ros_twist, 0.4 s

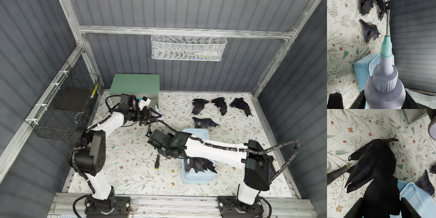R 249 29 147, 56 6 -82, 73 -50 46, 46. L 379 80 184, 12 -93 -36, -12 -37 92, 43. Camera -114 58 877, 62 -1 -78, -1 -100 1

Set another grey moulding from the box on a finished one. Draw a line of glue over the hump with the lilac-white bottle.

right_twist: {linear: {x: 0.002, y: -0.064, z: 0.025}, angular: {x: -0.05, y: 0.39, z: 0.19}}
right_gripper: {position: 0.035}
left_twist: {linear: {x: 0.023, y: -0.013, z: -0.043}, angular: {x: 0.07, y: -0.70, z: -0.14}}
left_gripper: {position: 0.038}
